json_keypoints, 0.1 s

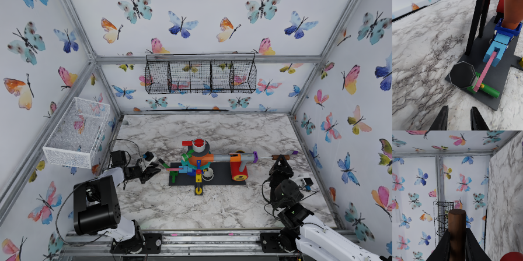R 266 -288 225, 94 -33 1, 1 1 -100, 20. L 304 249 83, 44 -75 -50, -86 -51 1, 29. Camera -114 60 881, 63 0 -77, -1 -100 0
{"right": {"points": [153.0, -249.2, 224.3, 266.2, -288.6, 245.3, 266.5, -288.4, 204.9]}, "left": {"points": [250.6, 338.8, 142.5, 282.7, 236.8, 82.8, 324.4, 261.8, 82.3]}}

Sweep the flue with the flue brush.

{"right": {"points": [154.6, -240.8, 230.2, 267.3, -281.3, 246.1, 267.9, -280.9, 217.4]}, "left": {"points": [250.6, 338.8, 142.4, 282.6, 236.7, 82.7, 324.6, 261.8, 82.4]}}
